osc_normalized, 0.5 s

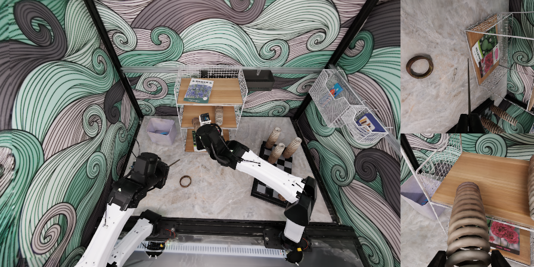R 356 101 313, 81 35 -46, 37 -93 -4, 43. L 204 246 246, 68 -19 -71, 69 -19 70, 3. Camera -101 60 897, 61 7 -79, 8 -100 -2

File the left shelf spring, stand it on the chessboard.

[-0.271, -0.235, -0.090, 0.101, 0.440, 0.322, 0.53, 0.000, 0.000, 0.000, 0.000, 0.000, 0.000, 1.00]
